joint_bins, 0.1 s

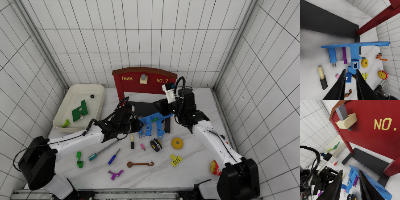R joints 17 79 64 -11 -28 10, 378 -105 268, 62 68 -39, 59 -73 -35, 35. L joints -43 93 63 -13 3 -46, 325 -11 141, 50 -54 -68, -14 -82 55, 22. Camera -120 -62 880, 64 0 -76, 0 -100 0

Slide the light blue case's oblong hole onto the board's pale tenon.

128 128 128 128 128 128 94 128 128 128 128 129 127 60
